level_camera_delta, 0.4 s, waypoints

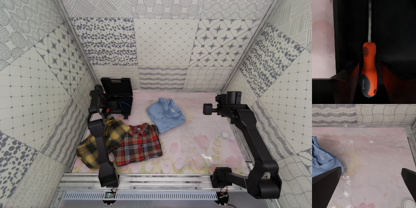R 357 599 464, -2 68 73, 100 2 1, 86. L -393 845 639, 0 97 24, 100 0 -2, 30. Camera 868, 1 78 63, 100 -1 0

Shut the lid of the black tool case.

R500500500 L500440490506489496499
